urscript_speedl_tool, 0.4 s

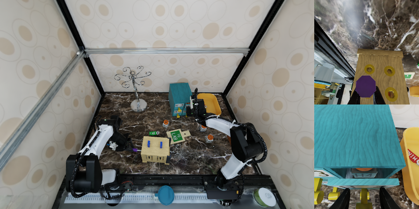R 247 752 599, -8 60 80, 100 0 9, 42. L -147 763 299, 51 85 -14, 9 10 99, 17. Camera 883, 0 76 65, 100 -1 0

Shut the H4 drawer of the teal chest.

speedl(in_tool([0.014, -0.003, 0.024, -0.04, 0.01, 0.01]), a=5) # right
rq_move(141) # right
speedl(in_tool([0.000, 0.000, 0.000, 0.00, 0.00, 0.00]), a=5) # left
rq_move(255) # left
